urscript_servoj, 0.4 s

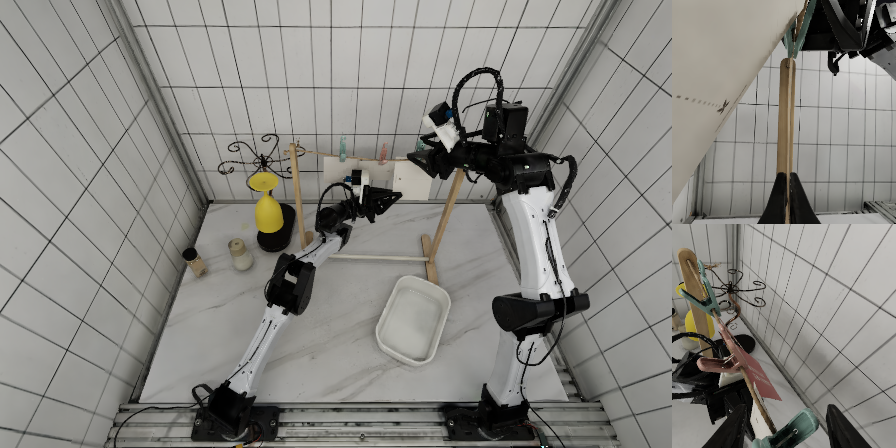R joints 10 115 149 -57 -34 -29, 476 -126 462, 65 68 -32, 76 -61 25, 54. L joints -28 163 140 79 54 -52, 483 -100 306, -9 -87 49, -99 12 2, 1. Camera -117 67 896, 64 0 -76, 0 -100 0
servoj([0.1667, 2.0090, 2.5983, -0.9904, -0.5952, -0.5018]) # right
rq_move(105) # right
servoj([-0.4846, 2.8427, 2.4422, 1.3770, 0.9505, -0.9061]) # left
rq_move(252) # left

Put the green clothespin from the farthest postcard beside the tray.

servoj([0.1667, 2.0090, 2.5920, -0.9879, -0.5952, -0.5018]) # right
rq_move(125) # right
servoj([-0.4847, 2.8471, 2.4492, 1.3739, 0.9625, -0.9076]) # left
rq_move(255) # left
